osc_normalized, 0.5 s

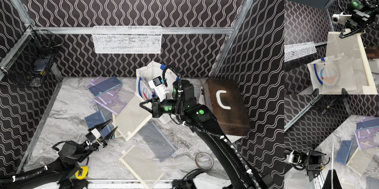R 254 -60 345, 32 88 -35, 72 -46 -52, 2. L 212 76 244, 67 -71 20, -66 -70 -26, 40. Camera -129 -55 885, 63 0 -78, 0 -100 0

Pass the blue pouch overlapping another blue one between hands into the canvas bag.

[0.141, -0.087, 0.414, -0.172, -0.225, -0.133, 1.00, 0.045, 0.165, -0.129, -0.018, 0.474, 0.268, 0.15]
